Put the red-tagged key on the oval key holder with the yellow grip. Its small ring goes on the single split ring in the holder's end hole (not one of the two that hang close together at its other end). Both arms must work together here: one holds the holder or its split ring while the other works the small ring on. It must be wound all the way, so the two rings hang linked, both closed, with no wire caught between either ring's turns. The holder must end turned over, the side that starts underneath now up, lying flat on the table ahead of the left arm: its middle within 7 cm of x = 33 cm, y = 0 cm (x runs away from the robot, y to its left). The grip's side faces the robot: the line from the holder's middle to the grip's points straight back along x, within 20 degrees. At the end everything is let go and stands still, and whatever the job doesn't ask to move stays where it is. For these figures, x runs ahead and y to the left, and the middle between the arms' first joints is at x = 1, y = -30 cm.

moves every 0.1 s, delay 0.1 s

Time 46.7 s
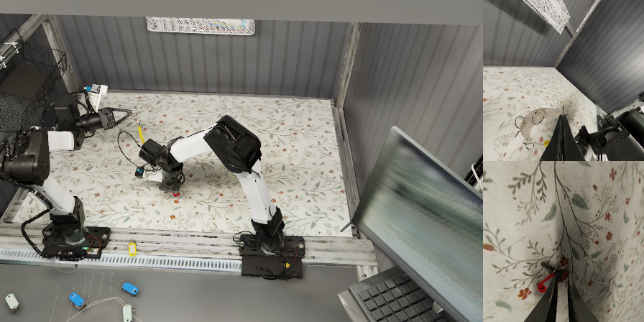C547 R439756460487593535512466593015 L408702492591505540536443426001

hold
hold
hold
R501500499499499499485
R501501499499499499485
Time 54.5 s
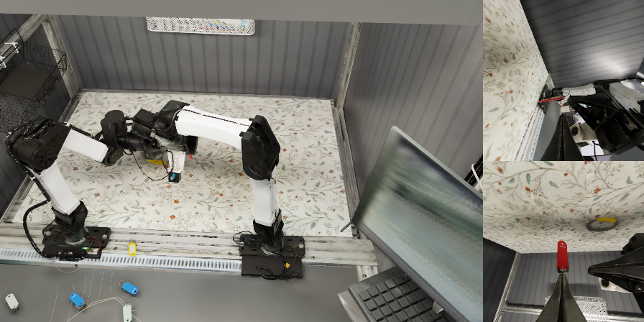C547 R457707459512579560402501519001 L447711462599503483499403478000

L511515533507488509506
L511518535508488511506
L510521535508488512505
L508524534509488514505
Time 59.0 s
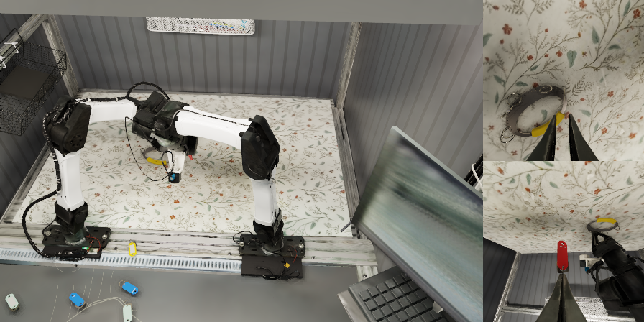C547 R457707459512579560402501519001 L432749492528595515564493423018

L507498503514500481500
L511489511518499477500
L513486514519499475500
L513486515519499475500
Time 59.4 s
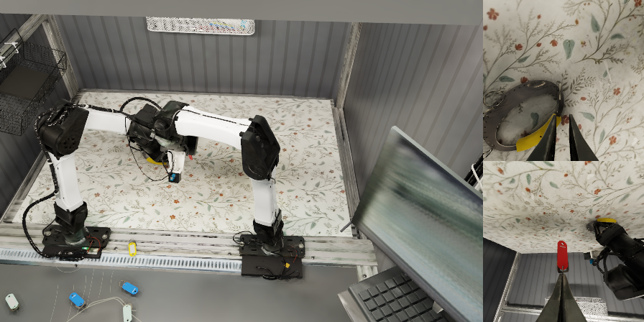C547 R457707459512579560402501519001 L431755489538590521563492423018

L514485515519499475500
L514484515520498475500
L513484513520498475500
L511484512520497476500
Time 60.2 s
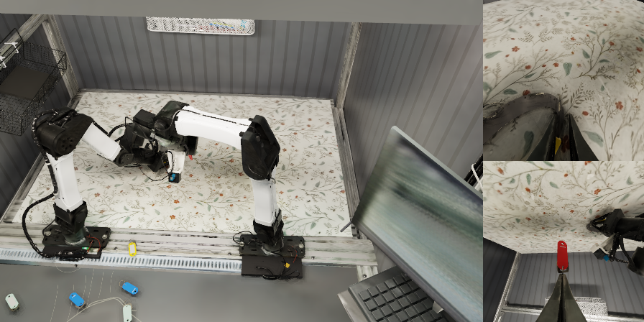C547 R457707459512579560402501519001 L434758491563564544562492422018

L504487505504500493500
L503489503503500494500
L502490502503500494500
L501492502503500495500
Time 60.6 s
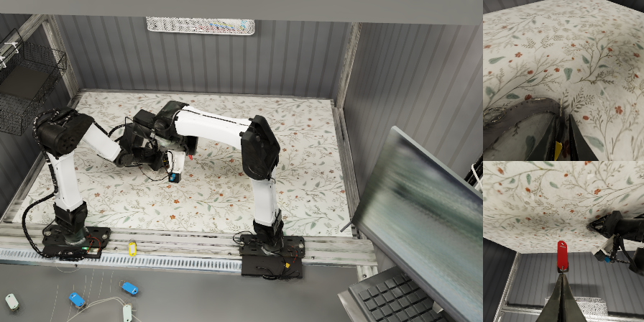C547 R457707459512579560402501519001 L434756492565561546562492422018

L501494501502500496500
L502494501
L501496501
hold
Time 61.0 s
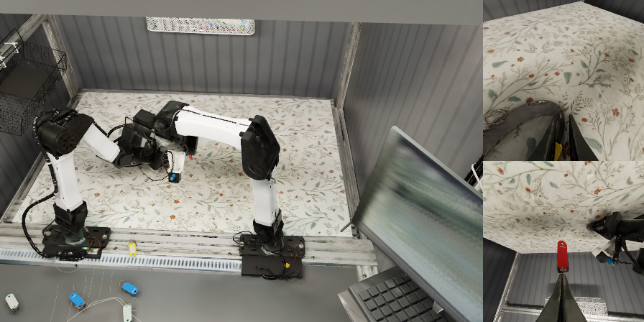C547 R457707459512579560402501519001 L435755493567557547562491422018

hold
hold
hold
hold
hold
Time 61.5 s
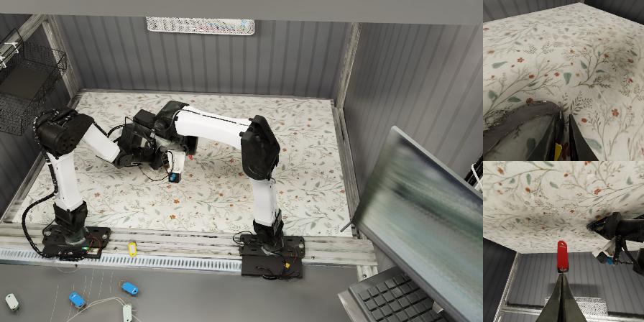C547 R457707459512579560402501519001 L435754493568557547562490422018

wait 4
L500501501502501502500
L499502503503503503500
L501504505503503503500
L503505506502502502500
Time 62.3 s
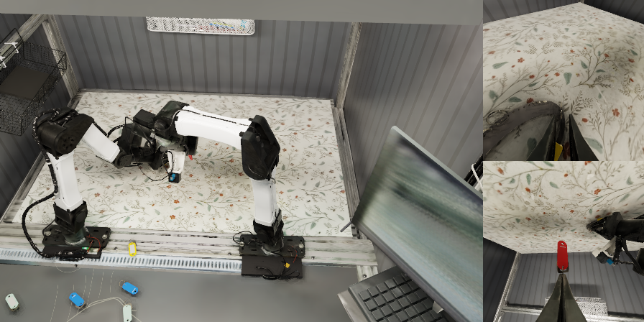C547 R457707459512579560402501519001 L434754493567557547562492422018

L505505504
L505505504
L505504504
L505503504
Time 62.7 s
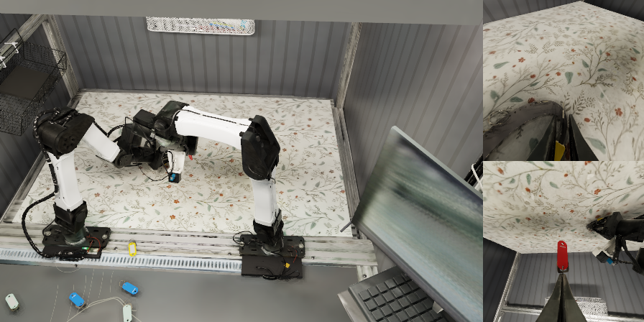C547 R457707459512579560402501519001 L434755493567557547561492421018

L505502503
L505502503
L504502503
L502501502
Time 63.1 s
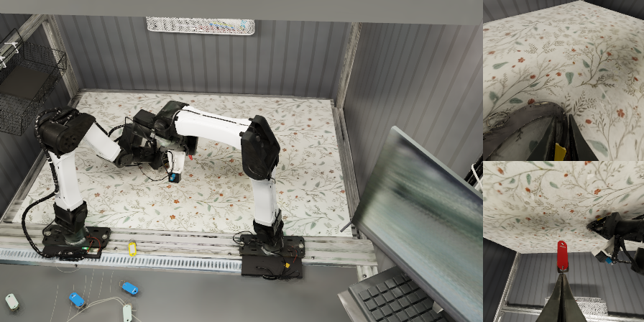C547 R457707459512579560402501519001 L435756494567558547561493421018

hold
hold
hold
L502499500
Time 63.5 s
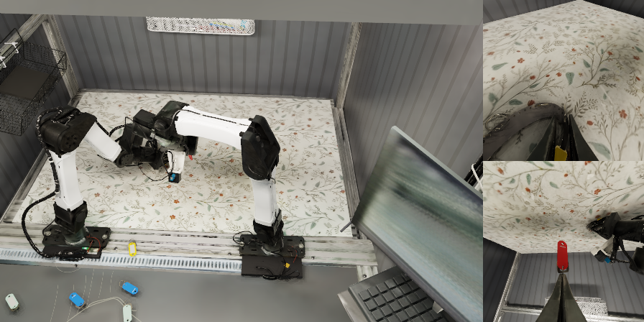C547 R457707459512579560402501519001 L435756494567558547561493421018

L503499499
L502500499500500500494
L501500499500500500494
hold
hold
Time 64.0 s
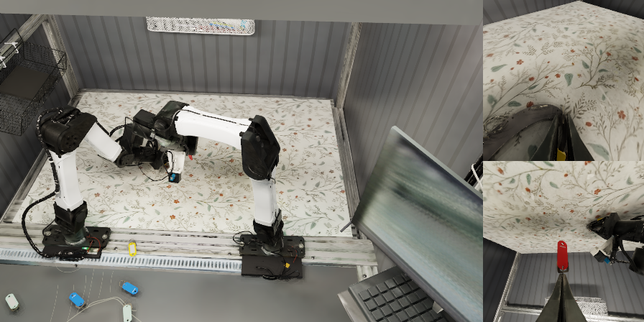C547 R457707459512579560402501519001 L436756494567557547560494420013

hold
hold
L500501500500500500487
L500501500500500500487
hold
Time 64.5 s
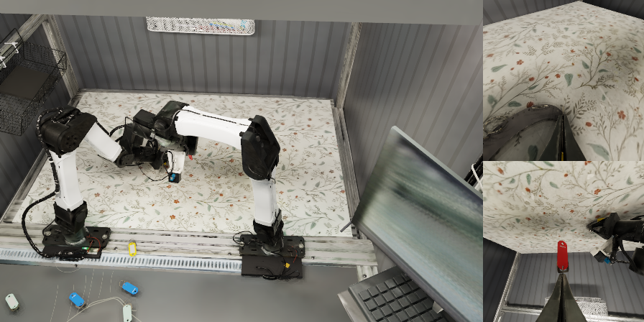C547 R457707459512579560402501519001 L436755494568557547560494420002

hold
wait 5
L498490499502499500498
L495480500504498500498
L493470500506497500498
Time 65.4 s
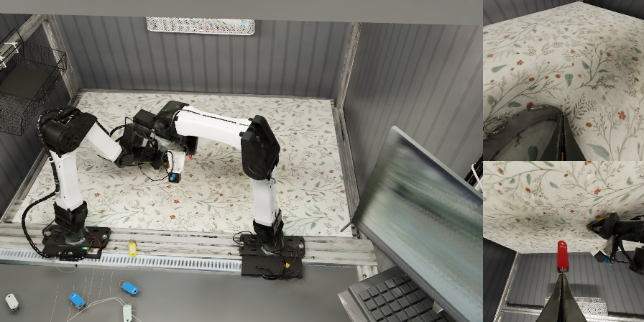C547 R457707459512579560402501519001 L436755494568557547560494421002

L491463500507497499498
L488465499507501498498
L485471498505506497498
L483475496503510496498
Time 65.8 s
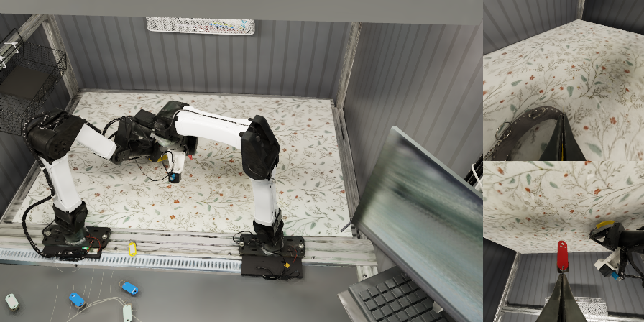C547 R457707459512579560402501519001 L435743496569550553561499421002

L484473495503512494498
L488469492504515492498
L491466491505517491498
L492464491505518490498
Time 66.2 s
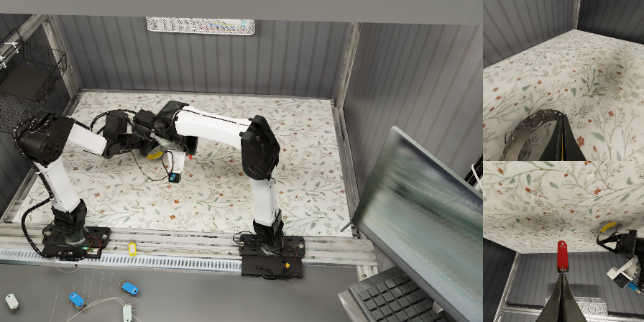C547 R457707459512579560402501519001 L429738497574545550556499417002

L493462492506518488498
L493460490506519487498
L493460488507519486498
L495458487507519485498
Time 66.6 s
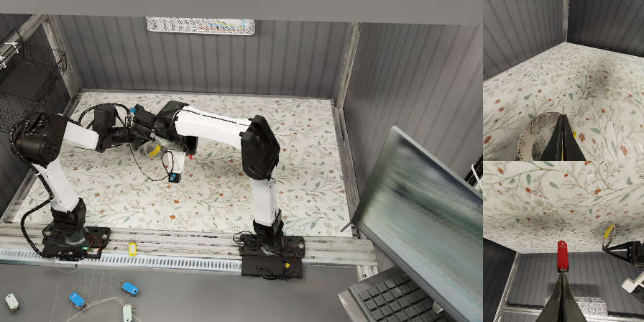C547 R457707459512579560402501519001 L424729498585534541544497410002

L497456485507519485498
L498454484507519484498
L498454484507518484498
L499464486505514488498
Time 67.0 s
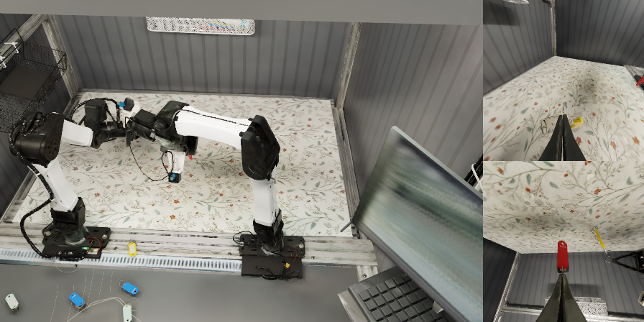C547 R457707459512579560402501519001 L422720496594519529530497405002

L500476489503510492498
L500486493501506496498
L499491496500504497498
L499494497499502498498
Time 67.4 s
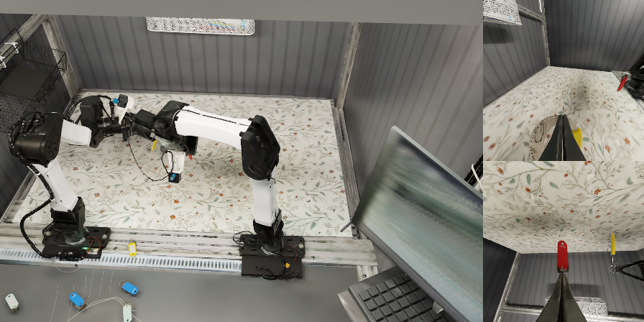C547 R457707459512579560402501519001 L423713494597511522522500402002

L498495498
L498497499
L499498499
L500498500
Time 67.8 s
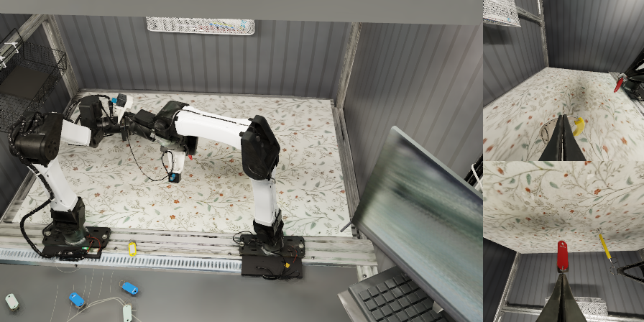C547 R457707459512579560402501519001 L423713493597509520520499402002

hold
hold
hold
hold
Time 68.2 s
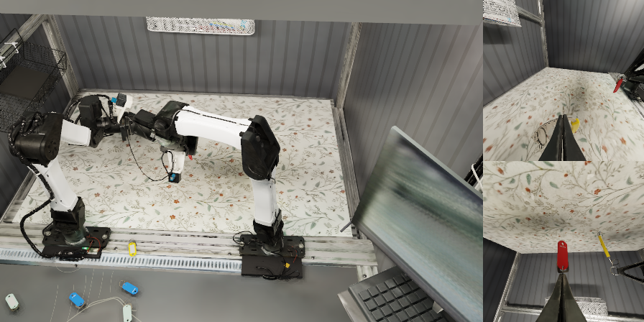C547 R457707459512579560402501519001 L422712493598509520520498402002

hold
hold
hold
hold
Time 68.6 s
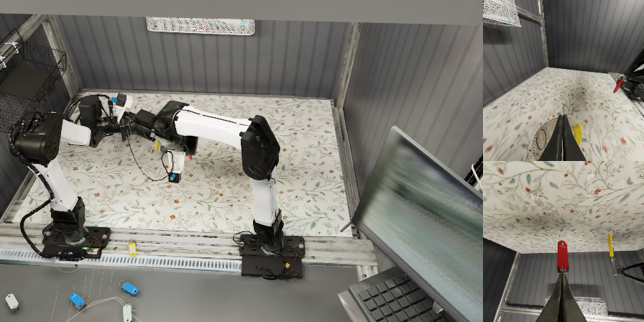C547 R457707459512579560402501519001 L422712493598509520520498402002

hold
hold
hold
hold
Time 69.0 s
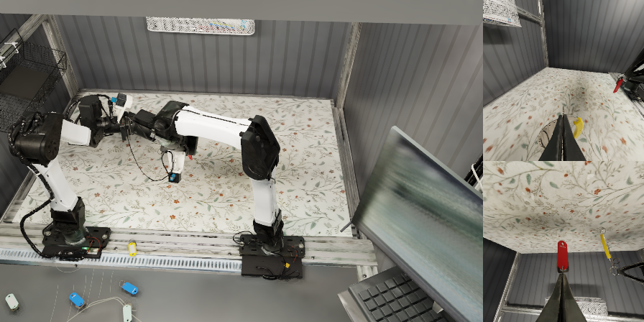C547 R457707459512579560402501519001 L422712493598509520520498402002

hold
hold
hold
hold
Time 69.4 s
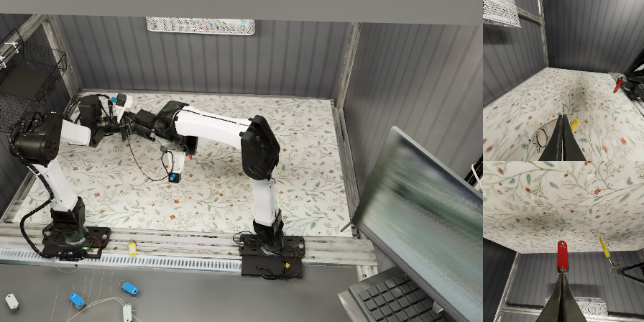C547 R457707459512579560402501519001 L422712493598509520520498402002

hold
hold
hold
hold
